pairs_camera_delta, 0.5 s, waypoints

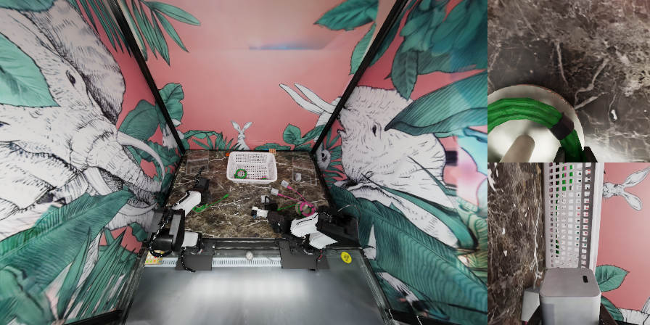R 139 230 844, -20 -57 80, 0 -81 -58, 35. L -256 248 904, -15 37 92, 90 -32 28, 14. Camera 900, 2 -63 -77

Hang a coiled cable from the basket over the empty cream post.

R: rotation rx=+0.2 ry=+0.0 rz=+0.5 grip=-16 | L: position x=+0 y=+9 z=+6 rotation rx=-0.5 ry=+0.2 rz=+0.3 grip=-7
